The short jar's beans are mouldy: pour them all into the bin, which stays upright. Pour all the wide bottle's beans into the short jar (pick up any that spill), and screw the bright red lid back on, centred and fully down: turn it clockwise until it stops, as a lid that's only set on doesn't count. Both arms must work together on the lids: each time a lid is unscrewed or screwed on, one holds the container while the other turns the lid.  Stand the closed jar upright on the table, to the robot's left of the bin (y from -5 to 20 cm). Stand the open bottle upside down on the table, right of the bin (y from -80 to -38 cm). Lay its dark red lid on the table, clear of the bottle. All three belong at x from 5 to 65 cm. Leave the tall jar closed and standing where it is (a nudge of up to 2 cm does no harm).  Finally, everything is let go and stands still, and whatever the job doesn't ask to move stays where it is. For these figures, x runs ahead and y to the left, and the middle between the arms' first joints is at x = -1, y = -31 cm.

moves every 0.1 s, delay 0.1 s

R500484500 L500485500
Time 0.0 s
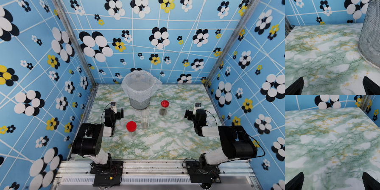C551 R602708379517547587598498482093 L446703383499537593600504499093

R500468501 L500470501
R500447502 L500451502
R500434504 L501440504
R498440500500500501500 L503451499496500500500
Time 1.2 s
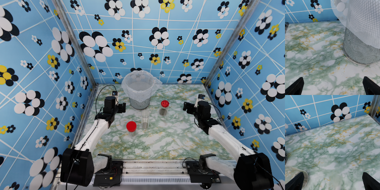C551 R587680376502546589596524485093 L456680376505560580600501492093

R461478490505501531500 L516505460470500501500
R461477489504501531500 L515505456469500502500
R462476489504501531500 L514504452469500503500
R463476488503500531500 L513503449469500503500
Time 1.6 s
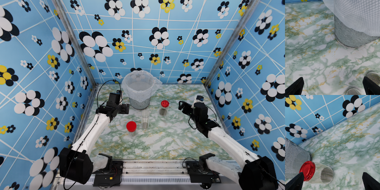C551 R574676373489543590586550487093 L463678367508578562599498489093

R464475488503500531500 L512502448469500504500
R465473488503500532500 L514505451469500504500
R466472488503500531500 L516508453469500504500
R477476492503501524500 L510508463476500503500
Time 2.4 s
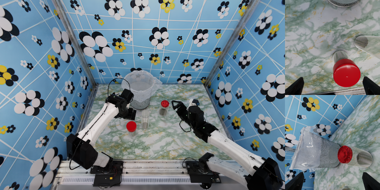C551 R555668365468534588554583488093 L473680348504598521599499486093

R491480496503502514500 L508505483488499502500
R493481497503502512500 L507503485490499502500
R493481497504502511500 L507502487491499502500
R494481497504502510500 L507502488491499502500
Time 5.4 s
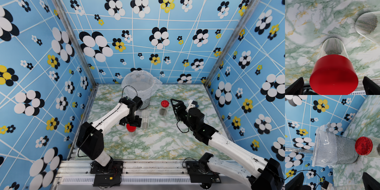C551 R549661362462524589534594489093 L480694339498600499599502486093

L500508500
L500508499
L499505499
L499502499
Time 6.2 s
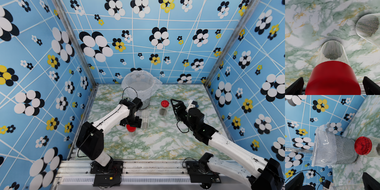C551 R549661362462524589534593489093 L480697339499600500599501486093

hold
hold
hold
hold
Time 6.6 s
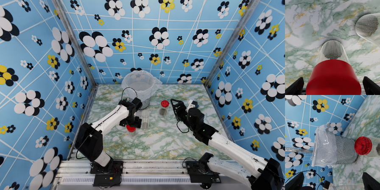C551 R549661362462524589534593489093 L480697339500600501599501486093

L500501500500500501460
L500501500500500501460
L500500500500500500460
L499500500500500500460
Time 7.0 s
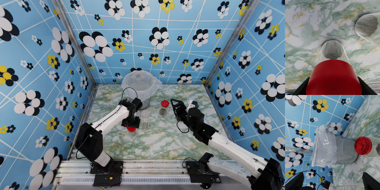C551 R549661362462524589534593489093 L481697339500600502599501486069

L499501500500500500460
L499500500500500500460
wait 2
L499491500
L499481500
L495466501503501499490
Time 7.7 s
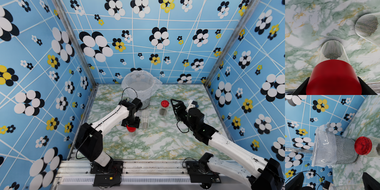C551 R549661362462524589534593489093 L480697339499600501599501486069

L493454502507502496490
L492458501507502496490
L488457499509503495490
L485458498510504495490
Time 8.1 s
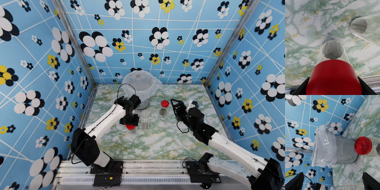C551 R549661362462524589534593489093 L479686339503600507599498485069

L484454498512504495490
L484450498514505493490
L486449497515505493490
L486451495515506493490
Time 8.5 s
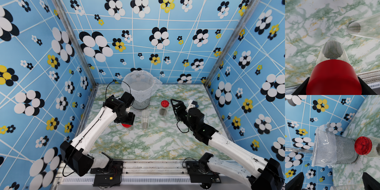C551 R549661362462524589534593489093 L474673337509598519598494482069

R495496495500499504500 L490451494516507493490
R490492490500498509500 L492451495517507492490
R489491489500498511500 L495457497516506492490
R489485487500499516500 L500456501517507490490
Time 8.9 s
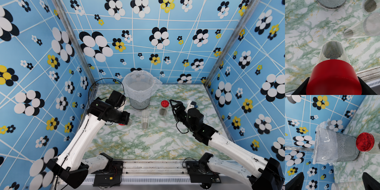C551 R546661360459524588531594489093 L470660334517593534597490477069

R487482485499499520500 L506454505519508489490
R485480483499499523500 L516452513522510486490
R485479483498499525500 L523451521524512484490
R489480482498500525500 L532454530524513483490
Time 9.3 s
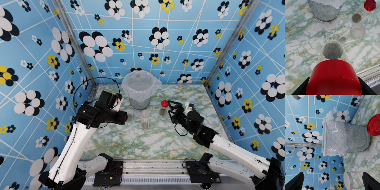C551 R539656355451518585515598489093 L470649333528585545594484470069

R492481481497500524500 L538456536524514482490
R497487486497501519500 L534462532521512485490
R498490487497501518500 L538466531519513485490
R497492487496500518500 L543471531518514485490
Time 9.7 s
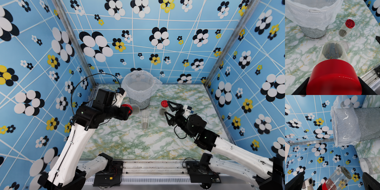C551 R534648348444508583494599487093 L478641340544572554588477458069

R498495488496500515500 L539475528516513487490
R496493492496501515500 L541476523516514487490
R496493496496501514500 L539475518516514487490
R494494498496501514500 L538475515515514488490
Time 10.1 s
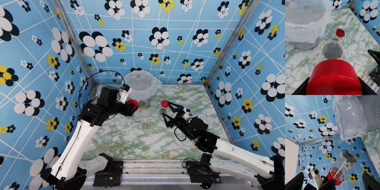C551 R531645344441502581480597483093 L487640345556563554581473448069

R494494500497501512500 L533476514514513489490
R494494502497501511500 L529477513513511490490
R494493504498501510500 L526479510512510491490
R495492505498502509500 L524480508511509492490
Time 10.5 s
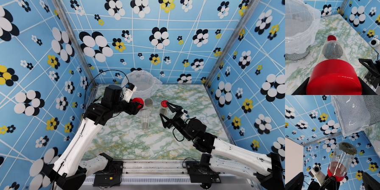C551 R528644343440500580471593479093 L494638347565555552574470440069

R495490504499501508500 L522481507510509492490
R495489503499501508500 L520482507510508493490
R496489503500501508500 L519483506509508493490
R495491503499501507500 L519483505509508493490
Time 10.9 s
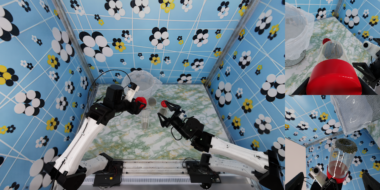C551 R526643344440498580467591477093 L498637347570551550569469435069

R498493503500502506500 L516483506509507494490
R500493503500502504500 L513483506509505495490
R502494502501502504500 L511484506508504496490
R503495502501502503500 L510485505508504496490
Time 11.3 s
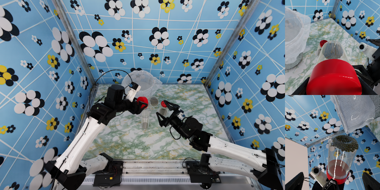C551 R524642345440497580464590476093 L500636348572549549567468433069

R502496502 L509485505507504496490
R502498502 L509486505507503496490
R502499502 L508487505507503497490
L505488504506502497490
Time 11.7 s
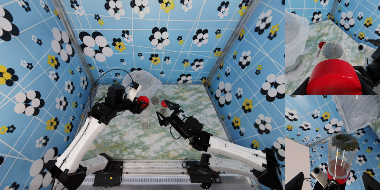C551 R524641345441495580462589477093 L502635348574547549565469431069

L503491502504501498490
L501494501
R500503500 L500497501
R500503500
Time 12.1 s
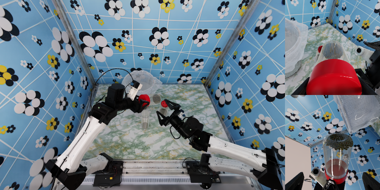C551 R525640345441494581460589478093 L503633349576543549563471429069

R500503500
R500503500
R500503500
R493504508
R486506516
R480505524
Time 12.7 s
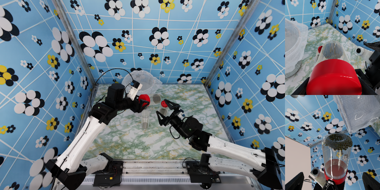C551 R524642346441495581461589477093 L503633349576543549563471428069

R480497526
R487485518503499504500
R489479514504498505500
R489481513503498504500
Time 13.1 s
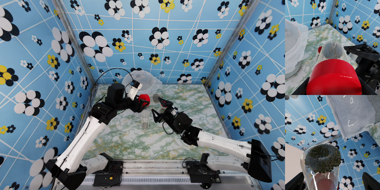C551 R518646353442499582464590476093 L503633349576543550563471428069

R488485514502498503500
R489489512502498502500
R492490510502498502500
R492490509502498502500
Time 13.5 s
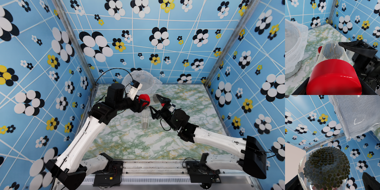C551 R515644357442497582463590476093 L503633349576543549563471428069

R493491509
R493490508
R493490508
R494490507
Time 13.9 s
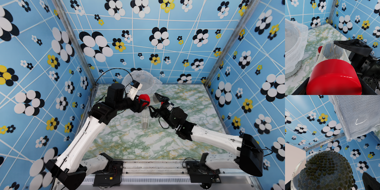C551 R513644360442497581463590476093 L503633349576543549563471429069

R496491505
R498491503
R498491502
R499491502
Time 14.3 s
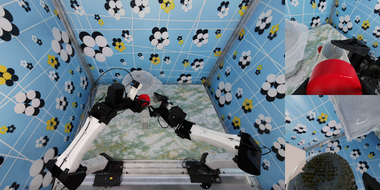C551 R512644361442497581463590476093 L503633349576543549563471429069

R499491503
R499492502
R499495501
hold
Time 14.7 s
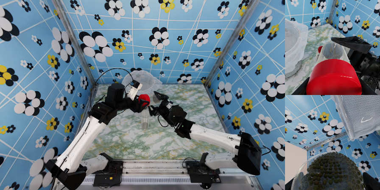C551 R512642361441495581462589477093 L503633349576543549563471429069

hold
hold
R500500500500500500460
R500500500500500500460
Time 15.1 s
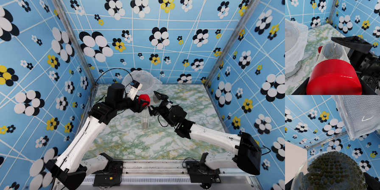C551 R512642361441495580461589477083 L503633349575543549564471429069

R500500500500500500460
R500502500499500499460
R500502500499500499460
R500502500499500499460
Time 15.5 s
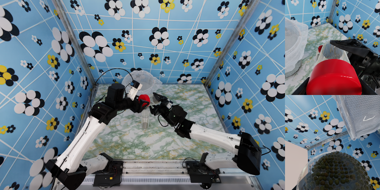C551 R512641362441494581461589477067 L503633349575544549564470429069

hold
hold
L500499500484491489490
L500499500467482479490
L500499500454475470490
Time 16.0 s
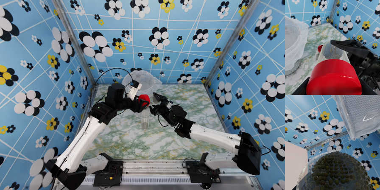C551 R512642362441495581461589477067 L503633349575544549565463434069

L501499500447471466490
L501499499444470464490
L501499499442469463490
L501499499441469462490
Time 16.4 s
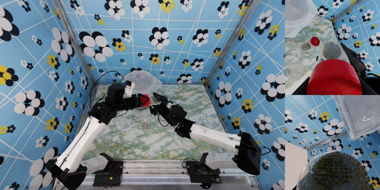C551 R512642362441495581461589477067 L503633349575545549559422481069

L501499499440468462490
L501499499457477472490
L501499499473486482490
L497496496486494490490
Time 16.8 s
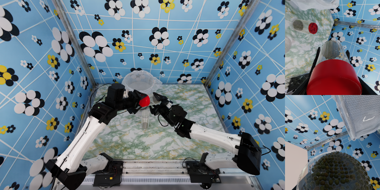C551 R512641362441495581461589477067 L502633350575545549529412536069

L493494494493497495490
L487490489496499497490
L481486484
L477484481
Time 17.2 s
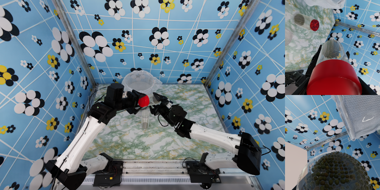C551 R512642362441495581461589477067 L501632349575545548523414545069

L478485481
L483488483
R500496498 L486499485498502502490
R500494499502500502490 L488508488496502504490
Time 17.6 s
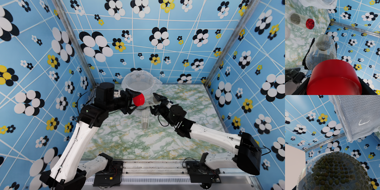C551 R512643362442498581463590476067 L495624345577540551519411542069

R500494499502500503490 L489511489495502504490
R500494499502500503490 L489509490496502504490
R500494499502500503490 L489507489496501503490
R500496499 L490506489497501503490
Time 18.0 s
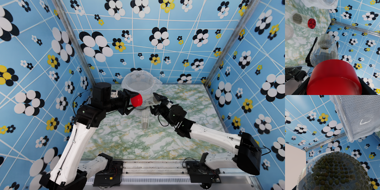C551 R512643362442497581462590476067 L492624344577541550520412543069

L491507488497501503490
L493508490496501503490
R499502499 L494509493496501503490
L495510495496501503490
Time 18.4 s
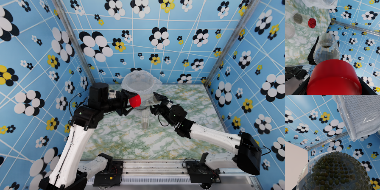C551 R512642362441495581461589478067 L491622342577541549520412542069

L496511496496501503490
L497512496496500503490
L497511496496500502490
L497510497497500502490
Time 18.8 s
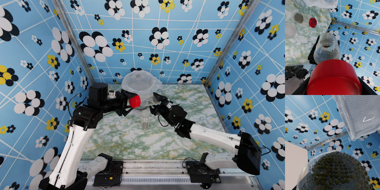C551 R512642362441495581461589477067 L490623341577542549521412543069

L497508498497500502490
L499506498
L500505499
L500502500
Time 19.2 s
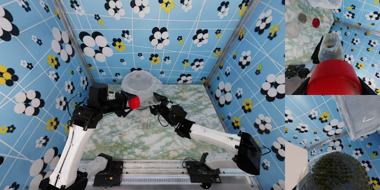C551 R512642362441495581461589477067 L489624340576544548522413545069

hold
hold
L490501494499499501490
L479501487497498502490
R504495514501501498490 L477514483494496505490
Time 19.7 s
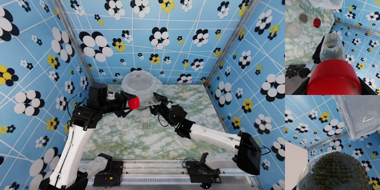C551 R512642362441495581461589477067 L488625340575545548522414546069

R507489527502502496490 L482524480491496507490
R507485531502502495490 L490527482491497507490
R508477536504502494490 L491538490489496509490
R505474535504501493490 L491544495488494511490
